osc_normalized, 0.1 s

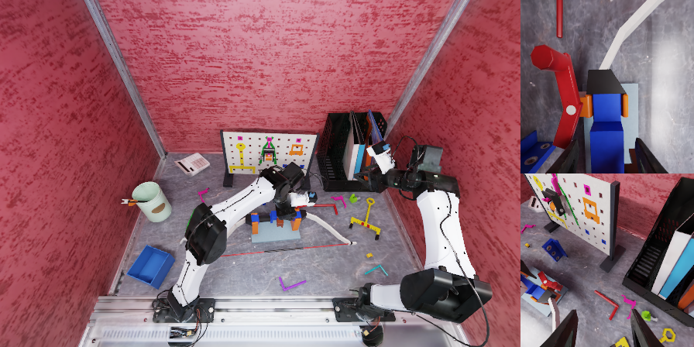R 359 -299 313, 67 47 -58, 57 -82 0, 48. L 304 -63 140, 6 -34 -94, -100 -8 -4, 54. Camera -111 64 879, 63 -2 -77, -1 -100 2

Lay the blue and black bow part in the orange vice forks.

[0.000, 0.000, 0.000, 0.000, 0.000, 0.000, 0.02, -0.001, -0.001, -0.005, 0.000, 0.000, 0.000, -0.08]
